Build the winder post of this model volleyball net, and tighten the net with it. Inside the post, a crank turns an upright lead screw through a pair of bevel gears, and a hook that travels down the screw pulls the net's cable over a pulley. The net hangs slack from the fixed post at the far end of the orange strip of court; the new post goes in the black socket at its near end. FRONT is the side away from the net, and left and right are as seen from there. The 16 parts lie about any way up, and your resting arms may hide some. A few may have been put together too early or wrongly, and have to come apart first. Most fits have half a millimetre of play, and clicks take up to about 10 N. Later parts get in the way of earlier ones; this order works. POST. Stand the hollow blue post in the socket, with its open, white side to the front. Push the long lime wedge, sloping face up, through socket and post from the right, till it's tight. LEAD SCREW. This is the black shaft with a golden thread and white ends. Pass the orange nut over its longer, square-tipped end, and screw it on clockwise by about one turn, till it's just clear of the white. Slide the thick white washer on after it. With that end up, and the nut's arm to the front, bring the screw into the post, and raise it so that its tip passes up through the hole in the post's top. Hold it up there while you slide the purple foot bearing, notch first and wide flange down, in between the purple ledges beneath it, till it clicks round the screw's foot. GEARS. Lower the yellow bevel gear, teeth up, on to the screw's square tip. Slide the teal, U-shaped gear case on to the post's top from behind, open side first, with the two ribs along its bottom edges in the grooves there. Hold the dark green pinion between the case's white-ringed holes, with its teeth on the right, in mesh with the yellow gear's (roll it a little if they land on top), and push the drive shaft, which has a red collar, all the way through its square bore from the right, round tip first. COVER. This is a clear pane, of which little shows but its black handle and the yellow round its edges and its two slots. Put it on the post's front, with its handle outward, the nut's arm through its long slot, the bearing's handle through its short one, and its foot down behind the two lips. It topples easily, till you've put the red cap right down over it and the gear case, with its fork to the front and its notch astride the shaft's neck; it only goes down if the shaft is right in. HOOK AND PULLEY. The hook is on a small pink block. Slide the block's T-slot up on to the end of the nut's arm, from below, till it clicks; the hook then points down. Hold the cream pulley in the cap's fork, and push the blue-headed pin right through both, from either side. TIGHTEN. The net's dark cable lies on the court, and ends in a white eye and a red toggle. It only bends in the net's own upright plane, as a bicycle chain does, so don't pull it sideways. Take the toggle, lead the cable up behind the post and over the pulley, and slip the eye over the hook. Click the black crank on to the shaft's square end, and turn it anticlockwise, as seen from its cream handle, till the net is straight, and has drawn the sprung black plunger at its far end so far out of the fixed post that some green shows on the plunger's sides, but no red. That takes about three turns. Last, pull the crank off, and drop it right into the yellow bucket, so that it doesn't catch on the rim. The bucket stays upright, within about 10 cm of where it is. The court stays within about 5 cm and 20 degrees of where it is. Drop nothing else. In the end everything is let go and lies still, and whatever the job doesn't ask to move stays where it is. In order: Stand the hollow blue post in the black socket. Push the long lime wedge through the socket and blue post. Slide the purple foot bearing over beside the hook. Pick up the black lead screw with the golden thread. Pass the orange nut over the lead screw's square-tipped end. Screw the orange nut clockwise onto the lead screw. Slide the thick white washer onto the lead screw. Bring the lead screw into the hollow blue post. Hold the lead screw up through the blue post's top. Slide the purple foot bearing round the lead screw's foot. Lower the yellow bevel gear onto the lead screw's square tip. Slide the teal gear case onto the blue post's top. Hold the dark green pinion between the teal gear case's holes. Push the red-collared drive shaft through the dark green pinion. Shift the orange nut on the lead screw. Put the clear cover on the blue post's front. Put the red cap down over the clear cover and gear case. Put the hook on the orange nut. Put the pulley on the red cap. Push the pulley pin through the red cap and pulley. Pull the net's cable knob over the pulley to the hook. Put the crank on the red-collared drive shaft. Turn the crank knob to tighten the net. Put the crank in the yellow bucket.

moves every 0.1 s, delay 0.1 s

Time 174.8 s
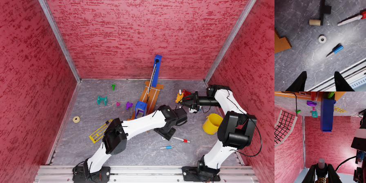C550 R566661366405526517484504401019 L541694329507600505578497438048

R518485504497510501490 L510528510496496506500
R512489502498507501490 L505524507496496505500
R510491502498506501490 L504520506497497504500
R508490501499505500490 L504516506498497503500
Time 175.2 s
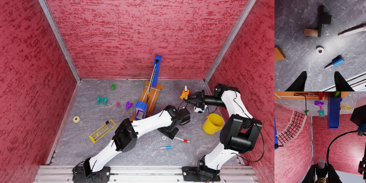C550 R572658369407526526473501404019 L547703332503600502580499440048

R506490500500504500490 L503513505498497502500
R503491499 L500513504498497502500
R502492499 L499512503498497502500
R501492498 L499513503499497502500
